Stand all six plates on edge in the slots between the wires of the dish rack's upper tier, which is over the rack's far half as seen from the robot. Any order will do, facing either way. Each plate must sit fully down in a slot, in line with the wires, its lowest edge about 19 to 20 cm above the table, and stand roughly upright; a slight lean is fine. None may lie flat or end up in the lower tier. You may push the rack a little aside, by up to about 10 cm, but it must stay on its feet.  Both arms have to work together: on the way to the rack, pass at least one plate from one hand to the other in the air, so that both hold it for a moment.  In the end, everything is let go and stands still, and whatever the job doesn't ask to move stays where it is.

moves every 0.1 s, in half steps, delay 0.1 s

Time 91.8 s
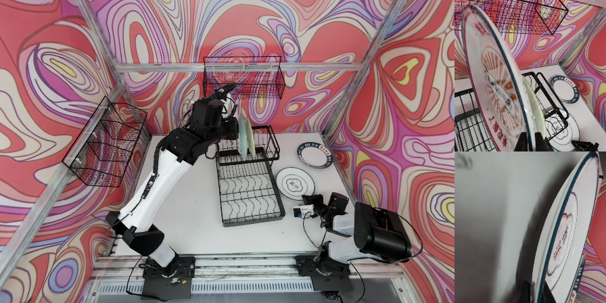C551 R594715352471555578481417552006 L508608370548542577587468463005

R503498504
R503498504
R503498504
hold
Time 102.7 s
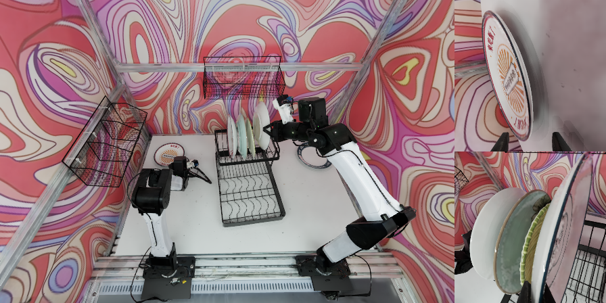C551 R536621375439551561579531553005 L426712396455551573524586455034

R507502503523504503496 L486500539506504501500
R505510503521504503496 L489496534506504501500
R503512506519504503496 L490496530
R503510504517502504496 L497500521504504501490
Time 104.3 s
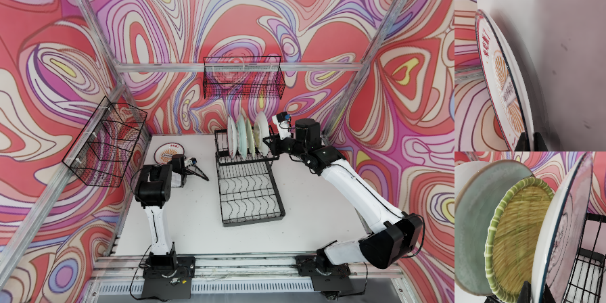C551 R538635376440544567580526555005 L423715403456550574524587456005

R503500493
R501500494
R499500492
R499498492
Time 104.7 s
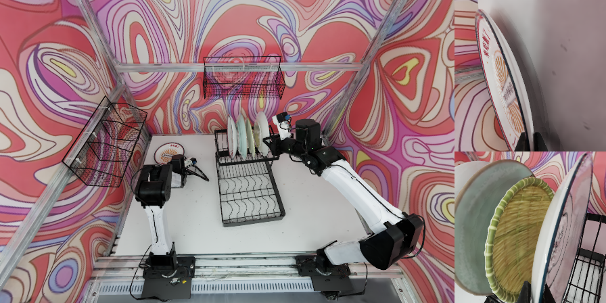C551 R538636376440544567580526555005 L423715403456549575524587457005

R499500494
R499498496
hold
hold
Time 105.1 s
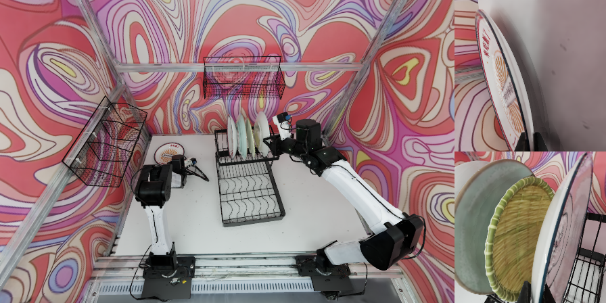C551 R538636376440543567579526555005 L423715403456549575524587457005

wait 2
R502498498498500500516 L500494500502500500496
R502498498498500500516 L500488500
R502500498498500498513 L500478500507500503496
R505512505495504495500 L500466502509500505496
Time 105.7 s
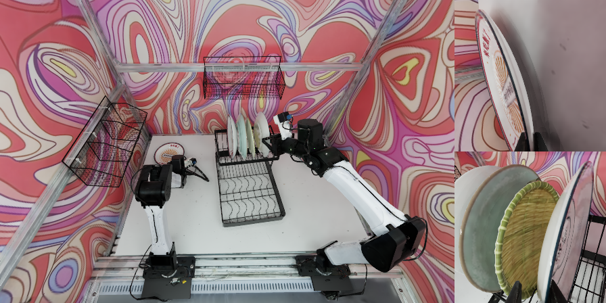C551 R538633375437541566578527557020 L423715403456549575523587457005

R509518505493504495500 L500446502511500506496
R514514498493504495500 L497426505515498506496
R524508486495504495500 L511392506522496499496
R530502473495504495500 L526360512529496494496
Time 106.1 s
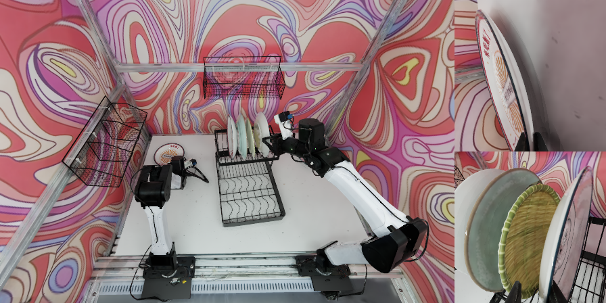C551 R538632374437541566578527557020 L423715401456549575522587456005

R542492459495502495500 L549320519540494482496
R549492452493502495500 L564298521546490471496
R563512460496506486515 L575288515548488456496
R574536471499510478515 L578282510547488448496
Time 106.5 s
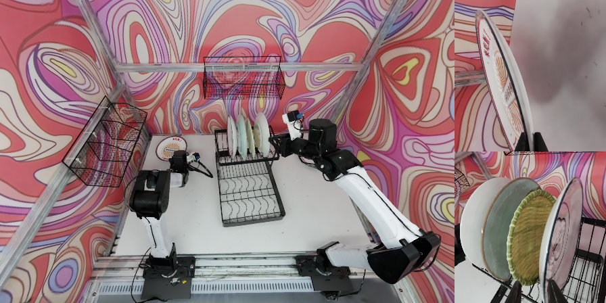C551 R543626369438538568578527557023 L432698401460545580529589464005

R592572490503518463509 L583276502547486438496
R602602503501522453500 L586276493546486432496
R612626522503528441500 L588278481542488427496
R618634533504532433500 L589284472539490423496
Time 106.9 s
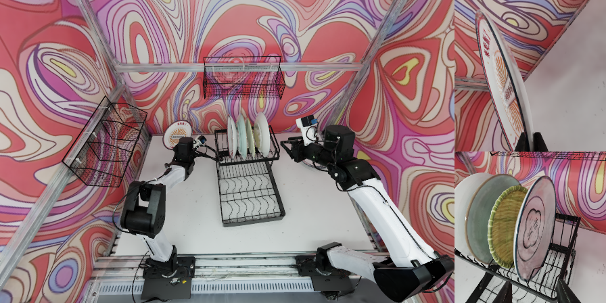C551 R556628366447539575584514552035 L447672402470540587553582480005

R624642544505532422500 L587288459533494422496
R625640554508530418500 L587290448529498421496
R627644562507528410500 L591296434524504419496
R626650568502526407500 L592300424520508418496
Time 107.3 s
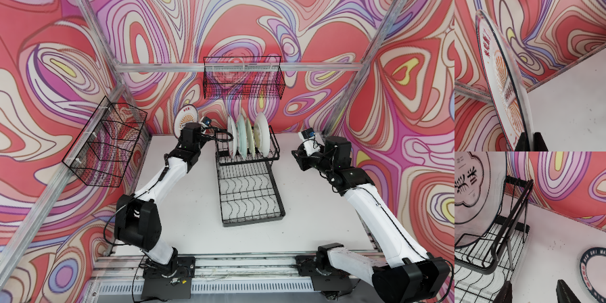C551 R573647370472550582590484540035 L463646399483538591579561489005

R620656571496522404500 L592314409512512419496
R620658569489520402500 L588324402506516420496
R617654563485518403500 L583348394499520425496
R614650558484516405500 L578368389495522428496
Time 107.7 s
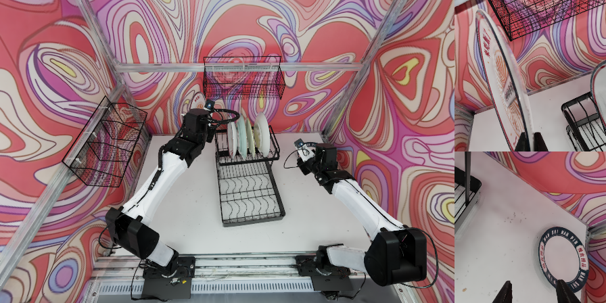C551 R587670381501557582579449535035 L480624389504538592594529484005

R606642549482514410500 L570398388488522435496
R601636541481514412500 L565416391485522440496
R592622531480512420500 L552438405482518448496
R586610523481512426500 L542452417483516454496
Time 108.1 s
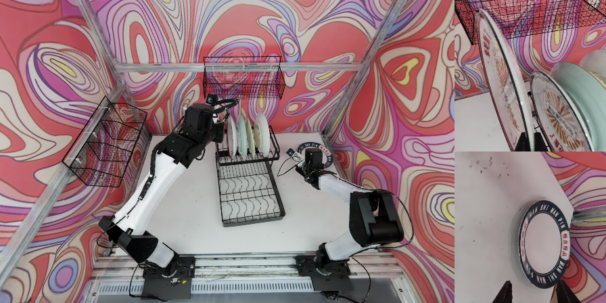C551 R599692390526559576555426538035 L493615376526543586596499472005

R576592511483512438500 L526458444493510467496
R567580504484512448500 L515456465502504475496
R552552494486512462500 L505446479509502482496
R541532488490510473500 L497442482514500486496
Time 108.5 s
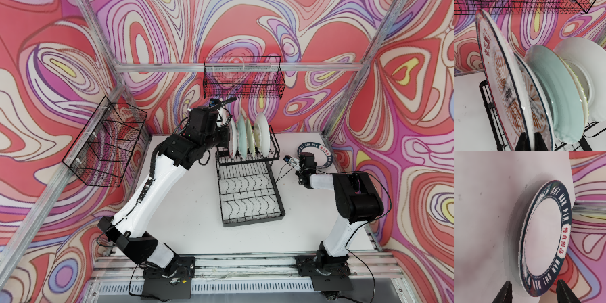C551 R606704395542555573535417543035 L499617370535549580594484469005

R532520485491510481500 L494442485515500490496
R528520484492510487500 L494442485515500490496
R525526480490510489500 L494442485515500492496
R525528478488510490500 L494442485515500492496
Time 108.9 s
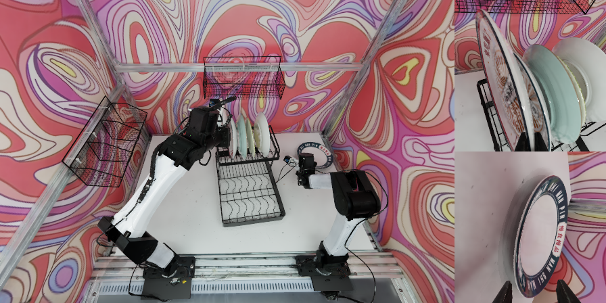C551 R608704396545552573531414541035 L499617370535549579594482469005

R521528479489508492500 L492444487515500492496
R513526482489504494500 L490446489515500492496
R508520485491502495500 L491458493513498494496
R502516488494500499500 L496474501508498497496
